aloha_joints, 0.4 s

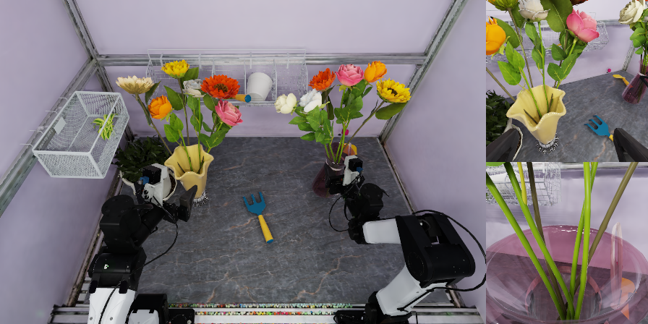R joints 5 95 29 68 -8 0, 436 -243 185, 98 22 3, 22 -98 0, 63. L joints 0 34 43 -18 23 3, 260 233 325, 91 -40 -15, -40 -92 1, 89. Camera -139 64 889, 64 0 -77, 0 -100 0
[0.002, 0.587, 0.746, -0.316, 0.399, 0.053, 0.99, 0.090, 1.662, 0.511, 1.186, -0.135, -0.002, 0.71]

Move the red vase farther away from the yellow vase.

[0.002, 0.587, 0.746, -0.316, 0.399, 0.053, 1.00, 0.092, 1.727, 0.500, 1.253, -0.141, -0.002, 0.25]
